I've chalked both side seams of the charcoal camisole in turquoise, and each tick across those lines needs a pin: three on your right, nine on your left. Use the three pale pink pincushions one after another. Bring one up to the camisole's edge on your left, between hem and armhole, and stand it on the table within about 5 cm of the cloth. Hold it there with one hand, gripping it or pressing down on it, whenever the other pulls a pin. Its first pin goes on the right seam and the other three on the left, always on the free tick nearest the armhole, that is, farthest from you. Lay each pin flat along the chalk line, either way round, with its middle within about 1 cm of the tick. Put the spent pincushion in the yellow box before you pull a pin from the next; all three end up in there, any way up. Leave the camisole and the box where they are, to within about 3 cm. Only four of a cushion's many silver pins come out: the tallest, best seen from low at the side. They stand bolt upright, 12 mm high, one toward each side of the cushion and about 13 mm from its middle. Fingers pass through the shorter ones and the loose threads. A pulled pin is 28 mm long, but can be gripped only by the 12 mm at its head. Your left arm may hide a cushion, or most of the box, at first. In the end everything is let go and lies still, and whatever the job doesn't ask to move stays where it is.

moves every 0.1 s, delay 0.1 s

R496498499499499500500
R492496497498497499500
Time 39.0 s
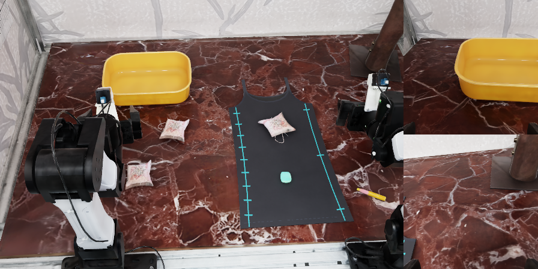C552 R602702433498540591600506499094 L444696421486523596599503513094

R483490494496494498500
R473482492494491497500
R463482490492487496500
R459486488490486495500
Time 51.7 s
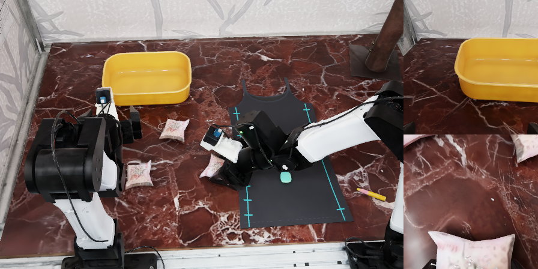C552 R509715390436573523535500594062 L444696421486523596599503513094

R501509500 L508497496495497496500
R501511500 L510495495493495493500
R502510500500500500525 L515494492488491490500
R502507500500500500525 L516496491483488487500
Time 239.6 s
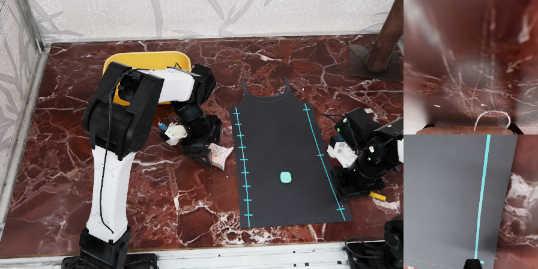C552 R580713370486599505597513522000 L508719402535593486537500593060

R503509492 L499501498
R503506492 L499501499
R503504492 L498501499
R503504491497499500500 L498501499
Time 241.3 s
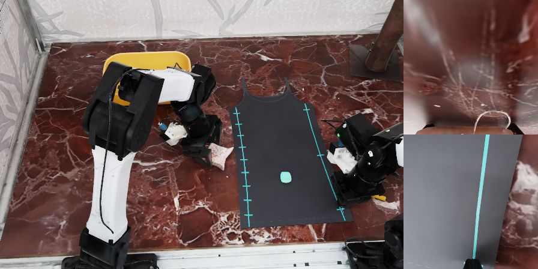C552 R581716368486599502597513523000 L508719402535593486537500593060

R500500501500500500519 L499501499
R500500501500500500513 L499501499
L498501499
L499501499
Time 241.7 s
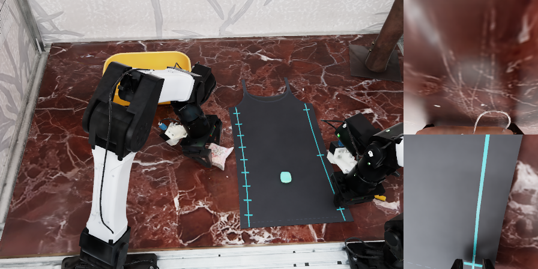C552 R581716368486599502596513523019 L508719402535593486537500593060

L499501499
R501495500 L499501499
R501490499 L498501499
R502480498 L498501499
R501472500 L499501499
R500471501 L499501499
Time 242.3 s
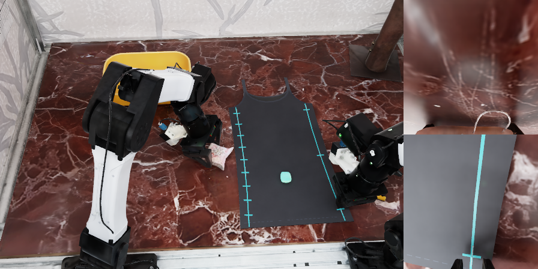C552 R582713367486599502597513523019 L508719402535593486537500593060

R501477499 L499501499
R502486497 L499501499
R501491498 L499501499
R500493501 L499501499
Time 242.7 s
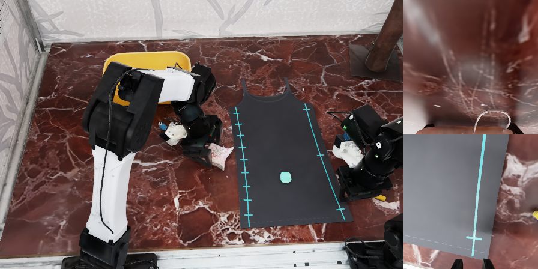C552 R582708366486599502597513523019 L508719402535593486537500593060

R498494503 L498501499
R498493505 L498501499
R497493505 L499501499
R498494505
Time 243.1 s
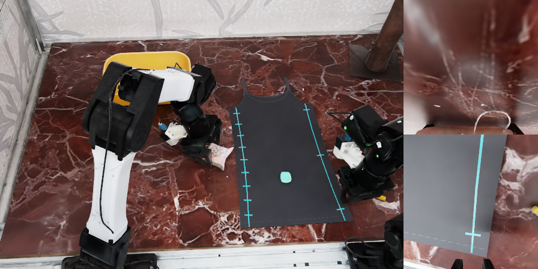C552 R582707366487599501597513523019 L508719402535593486537500593060

R499497502 L499501499
L498501499
L498501499
L499501499
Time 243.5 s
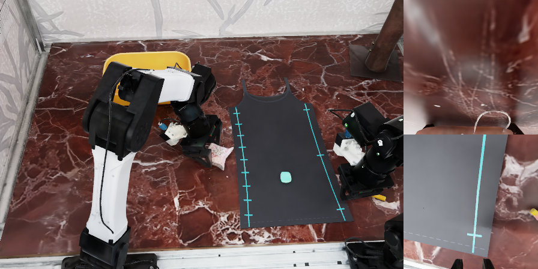C552 R582706367486599502596513523019 L508719402535593486537500593060

L499501499
L499501499
R495498503502498501500 L498501499
R490496504505497503500 L499501499
R480492509509494505500 L499501499
R472488513513492508500 L499501499
R463487518516491510500 L498501499
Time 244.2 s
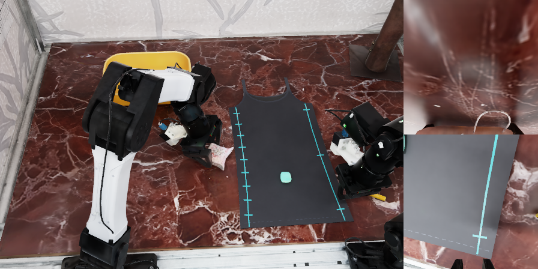C552 R579705367483598505595514528019 L508719402535593486537500593060

R459488522519492511500 L498501499
R455490525520491512500 L499501499
R454491527521492513500
R454494528522492513500 L499501499
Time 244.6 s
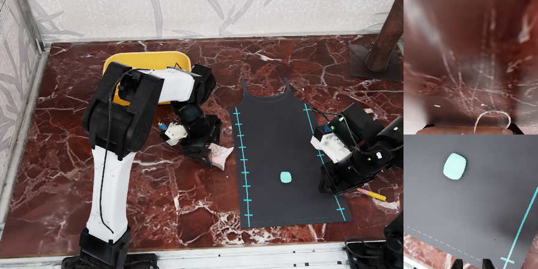C552 R567701370471594517588519544019 L508719402535593486537500593060

R454499527521492513500 L498501499
R454501527521492513500 L498501499
R453500528522491513500 L499501499
R451498528524490514500 L499501499
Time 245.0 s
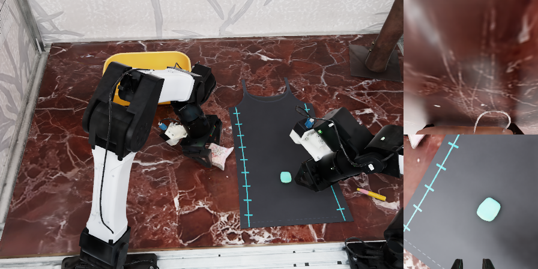C552 R555702376458586529580520556019 L508719402535593486537500593060

R450497528525489515500
R449497528525489516500 L498501499
R449496528526489516500 L499501499
R451495526525489516500 L499501499
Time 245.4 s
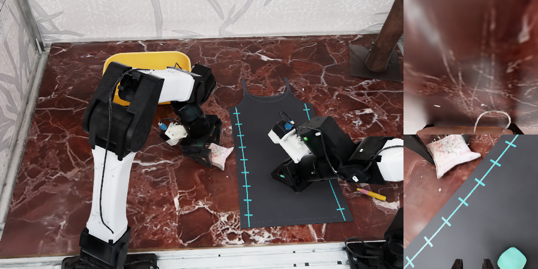C552 R542705382446576537571517569019 L508719402535593486537500593060

R454493523525489517500 L499501499
R458492521523490517500 L498501499
R462491517521491516500 L498501499
R471487512516493513500 L499501499
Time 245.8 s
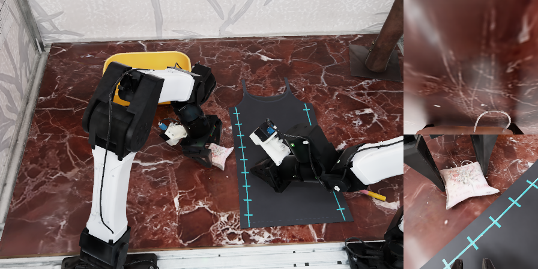C552 R532709387437565542563511577019 L508719402535593486537500593060

R475486508515494512500 L499501499
R478488506513494512500 L499501499
R480495505511494510500 L498501499
R486496502508496508500 L499501499
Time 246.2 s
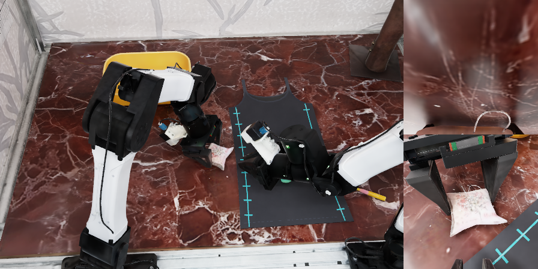C552 R525709391430554546558506582019 L508719402535593486537500593060

R487492502508496507500 L499501499
R487491502508497507500 L499501499
R487495501507496507500 L498501499
R487497501507496506500 L498501499
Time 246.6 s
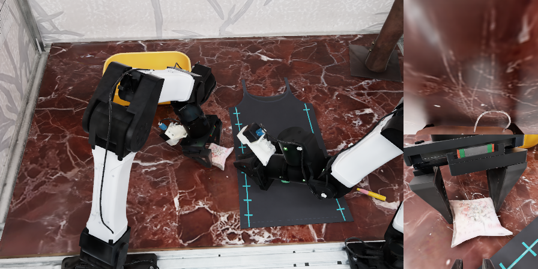C552 R522710392426549546554503584019 L508719402535593486537500593060

R487494501507496507500 L499501499
R487492502507497507500 L499501499
R488490502506497507500
R490490501505498506500 L498501499
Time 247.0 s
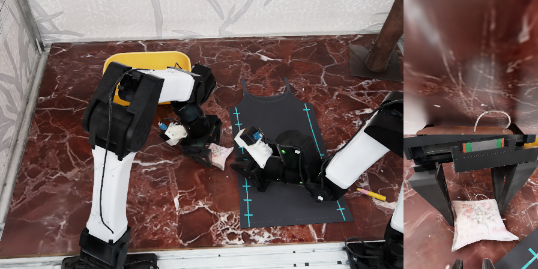C552 R520712393424547546552501585019 L508719402535593486537500593060

R492490500504499505500 L499501499
R494492500503499505500 L499501499
R494493499503499504500 L499501499
R495494499503499504500 L498501499
